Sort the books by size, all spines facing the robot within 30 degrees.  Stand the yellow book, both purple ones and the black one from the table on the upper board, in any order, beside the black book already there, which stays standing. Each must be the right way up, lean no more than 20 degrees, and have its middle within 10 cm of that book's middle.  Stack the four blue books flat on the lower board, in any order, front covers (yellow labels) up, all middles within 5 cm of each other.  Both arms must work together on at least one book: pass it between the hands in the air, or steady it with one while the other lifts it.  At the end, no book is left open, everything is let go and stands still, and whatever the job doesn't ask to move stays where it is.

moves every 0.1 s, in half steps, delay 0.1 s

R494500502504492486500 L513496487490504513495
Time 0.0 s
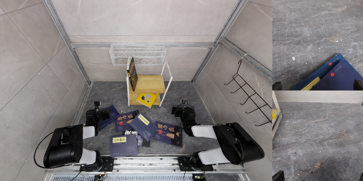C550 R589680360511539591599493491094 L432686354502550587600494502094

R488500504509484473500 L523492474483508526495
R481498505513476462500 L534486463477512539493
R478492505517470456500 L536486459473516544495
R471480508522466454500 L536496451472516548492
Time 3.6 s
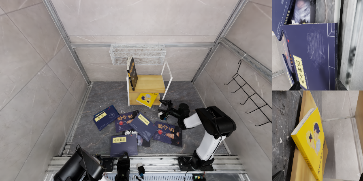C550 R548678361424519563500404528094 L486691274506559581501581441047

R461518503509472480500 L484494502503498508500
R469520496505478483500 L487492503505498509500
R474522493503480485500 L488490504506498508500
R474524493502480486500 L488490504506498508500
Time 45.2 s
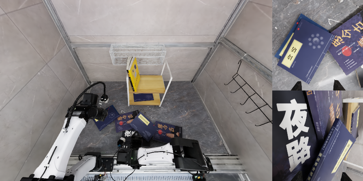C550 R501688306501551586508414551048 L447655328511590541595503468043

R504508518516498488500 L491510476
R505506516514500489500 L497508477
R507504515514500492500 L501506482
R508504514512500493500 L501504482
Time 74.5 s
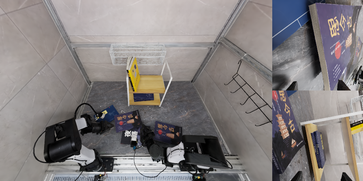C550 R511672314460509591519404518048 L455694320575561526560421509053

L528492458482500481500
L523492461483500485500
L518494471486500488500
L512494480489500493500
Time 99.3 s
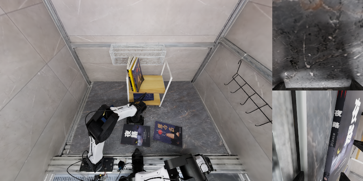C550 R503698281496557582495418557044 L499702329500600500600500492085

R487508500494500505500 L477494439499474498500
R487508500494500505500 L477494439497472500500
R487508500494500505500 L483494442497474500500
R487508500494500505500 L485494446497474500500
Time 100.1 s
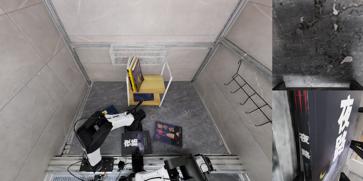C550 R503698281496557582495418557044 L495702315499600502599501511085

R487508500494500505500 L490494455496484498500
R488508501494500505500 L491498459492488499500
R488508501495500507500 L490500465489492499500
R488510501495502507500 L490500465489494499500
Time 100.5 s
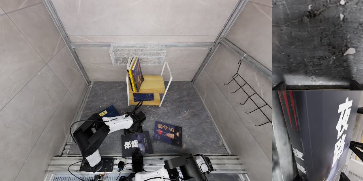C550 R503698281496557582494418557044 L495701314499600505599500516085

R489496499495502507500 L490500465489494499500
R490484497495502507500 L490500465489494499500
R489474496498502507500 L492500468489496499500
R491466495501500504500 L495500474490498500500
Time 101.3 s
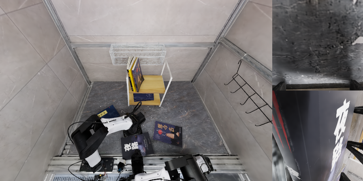C550 R502696279496557582493418557045 L494701309500600501598499520085

R495456509531500501500
R495456509533500500500 L498500504
R496460511527500502485 L499500506
R496464511521500504485 L499500506
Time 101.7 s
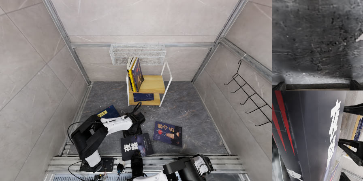C550 R502694279496550587492414550042 L494701309500600499598500520085

R496468511515498503492 L499500506
R496472508512498503500 L499500506
R496474508511498501500 L501500507
R496476508511500501500 L501500507
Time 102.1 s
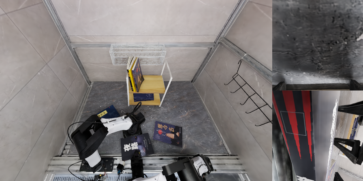C550 R502692279496547588492412546031 L494701308500600499598500520085

R497478505508500501484 L501500507
R497486502506500501484 L501500507
R498494501503500500492 L501500507
L502502506
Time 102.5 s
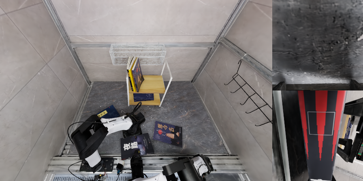C550 R502689280495543590493410542015 L494701308500600499598501520085

L502502506
R500504500 L502502506
R500504500497500500484 L501480520
R500504500497500500484 L498462530
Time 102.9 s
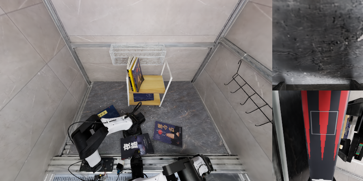C550 R501689280495542591493409542013 L494701308499600498598501519085

R500504497497500500489 L497452538
R500504497497500500489 L495462532
R500486513497500500489 L489452537
R501468527 L485436545
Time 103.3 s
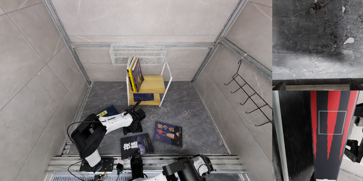C550 R501689280495542591493409542012 L495696312499600498598501518085

R500470526 L491442543505498496500
R502470519 L492462529505498496500
R499476506 L491484507
R500478500 L492488506
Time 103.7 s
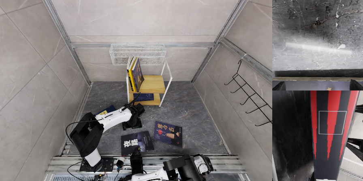C550 R502688283497542591491410542012 L493689317499600498598501518085

R499478498499498506490 L499488508505496496500
R499478498499498506490 L500488510506496495500
R499480498499498506490 L501488512506496495500
R499486498 L501490512506496495500
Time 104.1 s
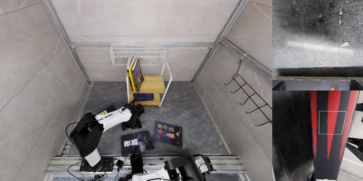C550 R502687284497543590491410542012 L493689316498600497598502517085

R499494498 L502494509505498496500
L502498506
hold
hold
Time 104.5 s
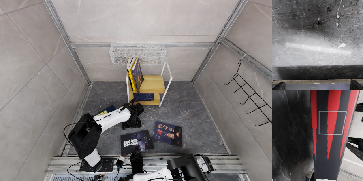C550 R502685284496543590492410543012 L493688317500600499598500518085

hold
hold
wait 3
L473498514498494501500
L448496531498488501500
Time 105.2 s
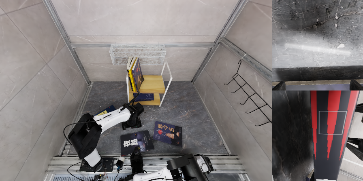C550 R502685283495543590492410543012 L493688318501600500598500518085

L430494540498486501500
R502482516503504510490 L424490540500488503500
R505464529505508522490 L426488535498492504500
R505446542506512531490 L429488536495494504500
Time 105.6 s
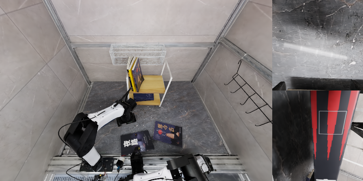C550 R502685284495543590492410542012 L482687325501600500595499530085

R501428550508516539490 L427486540495494504500
R498420555509516544490 L429482546498494504500
R502426554511516543490 L435482546498494504500
R505430552511516543490 L435486546495496504500
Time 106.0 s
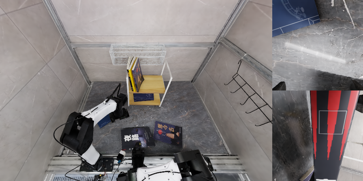C550 R503678289495540591506409541012 L471685331501600500593499537085

R503430552511516543490 L432492549494494505500
R501430550511516543490 L430500547494494505500
R501426553510516545490 L432504546494494505500
R501424553512516547490 L432508546494494505500
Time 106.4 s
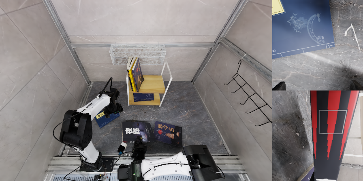C550 R504668296495536593526410536012 L458682340501600501589499545085

R503426552512514544490 L434508549492496503500
R501426553513516546490 L433516553494494502500
R501426553513516546490 L433520553494494502500
R500426551512514544490 L436526551494494502500
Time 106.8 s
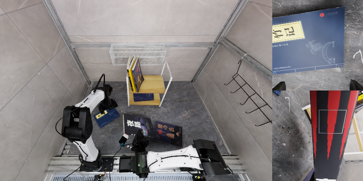C550 R506660302496533594541415531012 L448682348500600501586500551085

R500422551513514546490 L440532553496496501500
R500420551513516546490 L440538553496496501500
R500420551513516546490 L443540553497496500500
R500420551513516546490 L442546556497494500500
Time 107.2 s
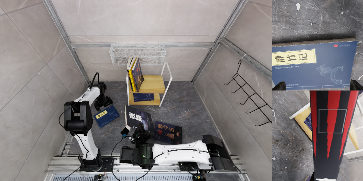C550 R507651310497528596558422524012 L436686356500600500582500557085

R498414552513516548490 L443550557500494500500
R500412551514516550490 L446554558502494499500
R499404557512516554490 L467542542
R499396560513518558490 L485526527
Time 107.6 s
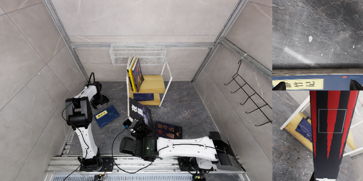C550 R508643317500524597571431517012 L426692364500600500578500562085

R497406551514516553490 L501514517
R495398552515516557490 L504510515
R497394554514516560490 L506512513
R497402548513514556490 L504512512
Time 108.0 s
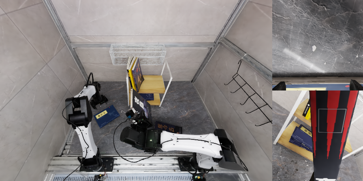C550 R509635324504521598582443509012 L424693365500600500578500563085

R501392553514516560490 L505514509
R502390554516516562490 L505512503
R502400547515514557490 L506506501
R502400554514514560490 L504500502
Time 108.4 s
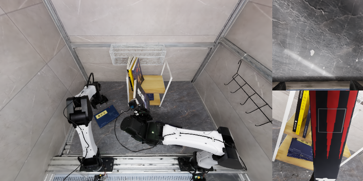C550 R510627330507518598589455501012 L424694366500600500579500562085

R503402559514514560490 L504498502
R498414552512512554490 L504500502
R495434568512510547490
R489462580510508538490
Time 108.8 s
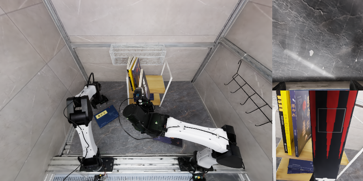C550 R513614339514514598596475490012 L425694366500600500579500561085

R485480581506504531490
R482486590505502526490
R479482593507496525490
R476480598507496525490
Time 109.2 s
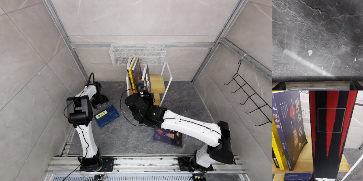C550 R516614350521514597596480482012 L425694366500600500579500561085

R477482603509496524490
R473482605509494524490
R472482596510492523490
R465486589510492523490
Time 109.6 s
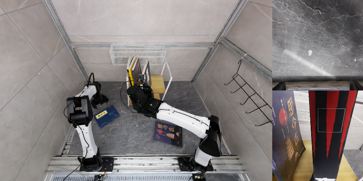C550 R517617364525515596595480478012 L425694366500600500579500561085

R461490577510492523490
R458488563510492523490
R458490553512490521490
R463488547512490521490
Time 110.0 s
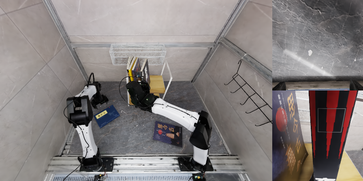C550 R514620373527515595595480476012 L425694366500600500579500561085

R465484543512492521490
R467482542512492521490
R470482536512492521490
R472486530511490520490
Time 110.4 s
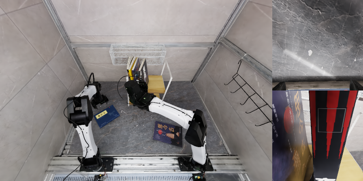C550 R512622376527515595595481476012 L425694366500600500579500561085

R471490528509490521490
R467494529509490521490
R464498529509490521490
R465498527508490519490
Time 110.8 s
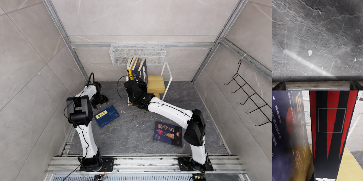C550 R511622377528514595595481475012 L425694366500600500579500561085

R469498525508490519490
R471498525506490518490
R470498524506488518490
R472498522506488518490
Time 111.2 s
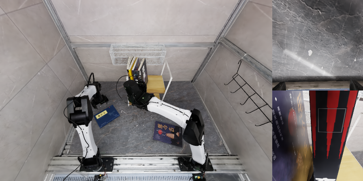C550 R511622377528514595595482474012 L425694366500600500579500561085

R472498522506488518490
R473496521506488518490
R478496517506490513490
R484496512503492510490
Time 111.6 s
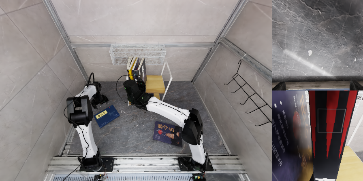C550 R509622379526513596596487475011 L425694366500600500579500561085

R491496505502494506490
R496496501
hold
hold
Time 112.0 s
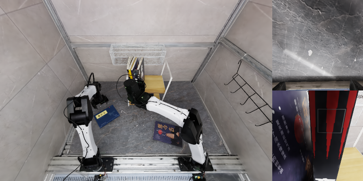C550 R507622380523513597597490478011 L425694366500600500579500561085

R500498497
R502498496
R503498498
R503498498
R503498498
R504498499
R504498499
R506500498499502498509
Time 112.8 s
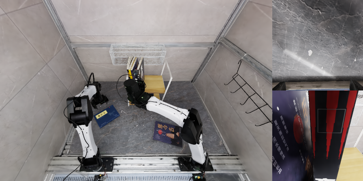C550 R507622380522513597597491479011 L425694366500600500579500561085

R506500498
R508500497499500498514
R510502497499500498507
R502502468
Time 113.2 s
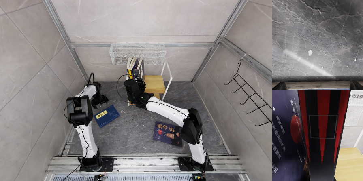C550 R507622380523512597597492478019 L425694366500600500579500561085

R496500440
R494492418
R490482401
R497500400497498487500
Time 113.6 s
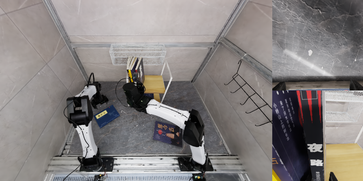C550 R506624376521513597598491480019 L425694366500600500579500561085

R509524409493494475500
R518530435492496473500
R513532442494494469506
R509532437494490467506
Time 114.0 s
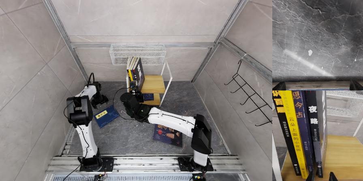C550 R503627361515514598598485487020 L425695366500600500579500561085

R509530437494490467500
R505528432494486467500
R507528431494486464500
R508528440494488467500
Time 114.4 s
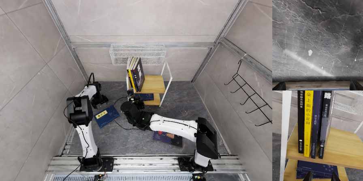C550 R503634351509516598596471496024 L425695366500600500579500561085

R506532437494486467506
R505538435494484464506
R508536440494486467500
R503536436493484465500
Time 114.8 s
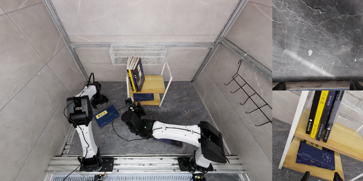C550 R502641342502518598590457506030 L425695366500600500579500561085

R504538433491482463500
R508538440491484463500
R509546434491482459507
R508552433491480456507
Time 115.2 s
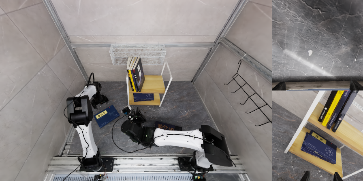C550 R501646332495521598583447515031 L425695366500600500579500561085

R510548439492482458500
R510552436492482458500
R512552434491482456500
R514548440493484459500
